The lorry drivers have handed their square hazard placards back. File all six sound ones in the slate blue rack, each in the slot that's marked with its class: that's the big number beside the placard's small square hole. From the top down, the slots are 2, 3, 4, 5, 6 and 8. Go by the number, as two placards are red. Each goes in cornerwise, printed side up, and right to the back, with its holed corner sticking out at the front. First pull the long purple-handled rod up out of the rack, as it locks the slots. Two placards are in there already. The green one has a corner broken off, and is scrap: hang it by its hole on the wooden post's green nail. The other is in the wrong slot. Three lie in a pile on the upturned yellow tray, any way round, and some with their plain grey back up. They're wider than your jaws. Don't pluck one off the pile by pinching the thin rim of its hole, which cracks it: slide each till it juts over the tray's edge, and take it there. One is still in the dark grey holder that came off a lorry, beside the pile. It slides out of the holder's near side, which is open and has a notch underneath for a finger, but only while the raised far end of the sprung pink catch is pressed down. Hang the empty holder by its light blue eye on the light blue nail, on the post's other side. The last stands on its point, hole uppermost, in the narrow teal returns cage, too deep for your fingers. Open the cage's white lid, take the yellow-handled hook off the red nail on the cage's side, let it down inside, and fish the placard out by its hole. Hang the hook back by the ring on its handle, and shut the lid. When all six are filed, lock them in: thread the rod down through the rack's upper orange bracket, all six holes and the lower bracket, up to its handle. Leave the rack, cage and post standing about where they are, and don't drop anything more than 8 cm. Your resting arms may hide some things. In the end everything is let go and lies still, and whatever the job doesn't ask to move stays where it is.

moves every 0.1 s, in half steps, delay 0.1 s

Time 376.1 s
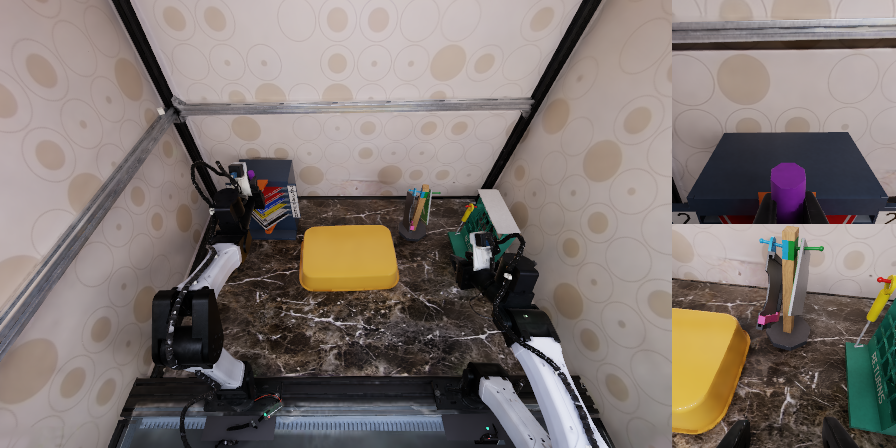C551 R581660353486542590599500516040 L434636411504500600600500496017

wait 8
L502504499
L501506498
L499510496
L499514498
L500520500
L500524500
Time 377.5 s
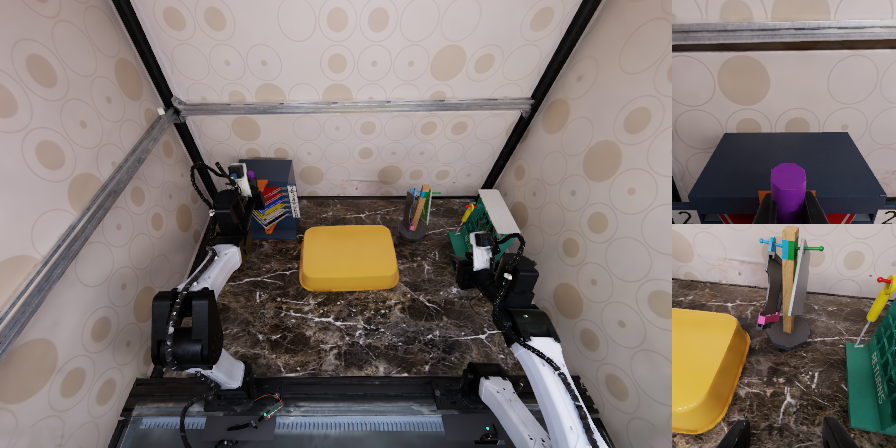C551 R581660353486542590599500516040 L434636410504499600600500496017

L500524500
L501522502
L501522502
L501522502
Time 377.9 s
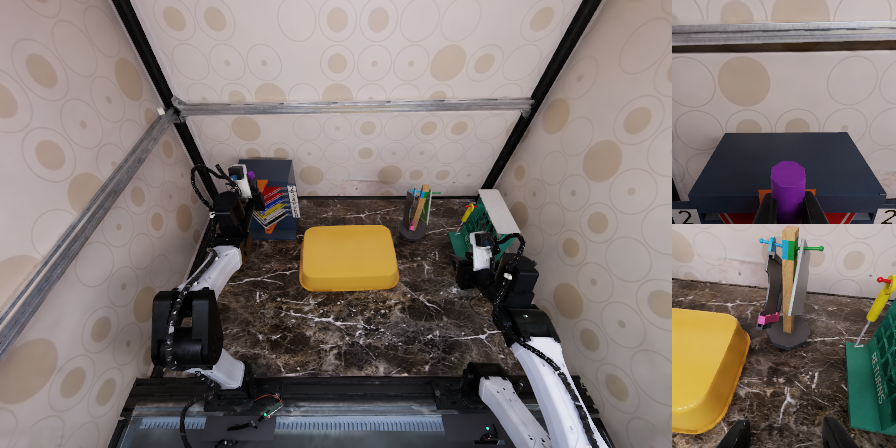C551 R581660353486542590599500516040 L434637410504498600600500496017

L501522502
L501520502
L499522502
L499522504
L501520504
L501520504
L501520504
L499520502
L501520502
L501520504
L501520504
L499520504
L500518506
L500524506
L500530508496500499500
L500534508
L502530508
L500510506
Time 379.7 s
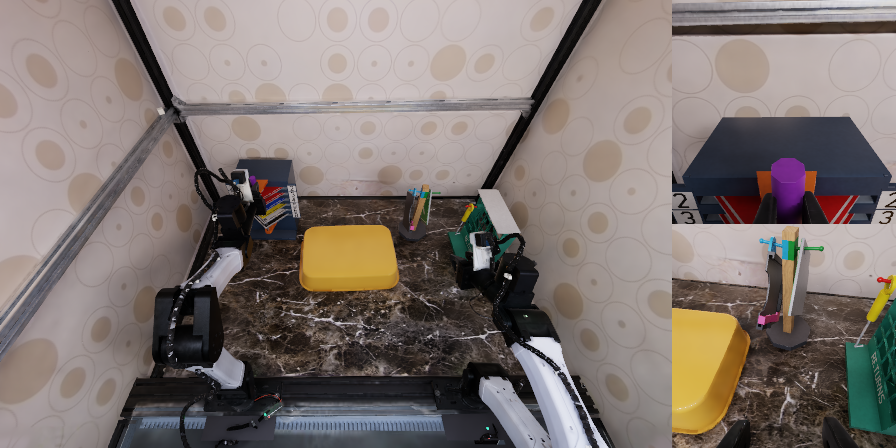C551 R581660353486542590599500516040 L435645410504504600600500496017

L499492504510500499500
L499496504510500499500
L500504506508500500500
L500504506
